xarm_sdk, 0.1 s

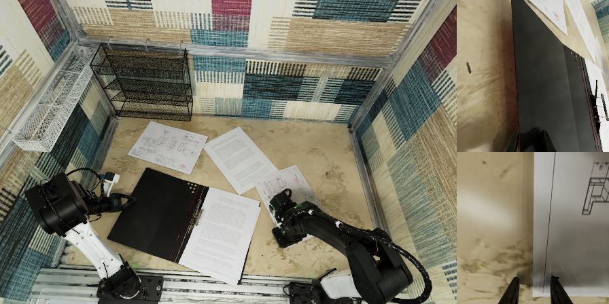R 172 -202 16, -1 -1 -100, 41 -91 0, 27. L 296 375 24, 45 -75 -49, -25 -63 73, 18. Camera -110 11 967, 57 0 -82, 4 -100 3
right.set_servo_cartesian([172.1, -201.9, 16.0, 179.8, 0.7, 24.5])
right.set_gripper_position(249)
left.set_servo_cartesian([296.4, 374.7, 23.8, 123.7, -28.2, 13.6])
left.set_gripper_position(162)

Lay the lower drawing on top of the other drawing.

right.set_servo_cartesian([173.9, -202.0, 8.1, 179.9, 0.5, 24.3])
right.set_gripper_position(254)
left.set_servo_cartesian([296.4, 374.6, 23.9, 123.7, -28.3, 13.6])
left.set_gripper_position(125)
